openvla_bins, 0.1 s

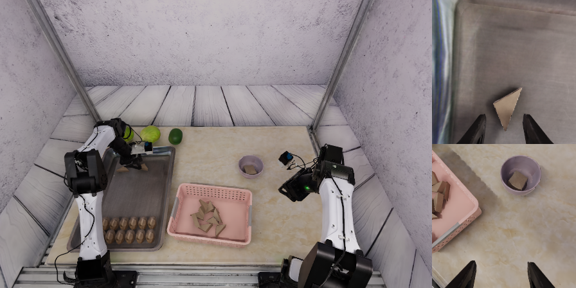R 249 145 802, -35 23 91, 78 -47 42, 54. L -355 90 1066, 35 60 72, 14 72 -67, 38. Camera 887, -2 -67 -74

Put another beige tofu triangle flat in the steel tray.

128 128 128 128 128 128 164 139 135 115 121 114 115 113
